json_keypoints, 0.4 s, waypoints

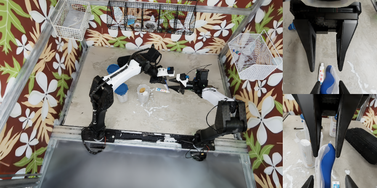R 313 -111 176, 16 96 -22, 98 -13 13, 43. L 311 -73 204, -6 -72 -69, -98 16 -8, 24. Camera -178 43 944, 47 2 -88, 7 -100 2
{"right": {"points": [293.7, -226.5, 203.1, 281.5, -107.0, 172.3, 343.6, -115.2, 180.6]}, "left": {"points": [317.5, 13.9, 287.0, 289.0, -69.4, 202.5, 332.5, -76.2, 206.2]}}

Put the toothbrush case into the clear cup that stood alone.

{"right": {"points": [295.2, -254.6, 212.0, 286.1, -146.7, 151.0, 349.3, -158.6, 154.6]}, "left": {"points": [312.9, 24.1, 303.0, 290.7, -59.7, 217.6, 330.6, -61.7, 218.6]}}
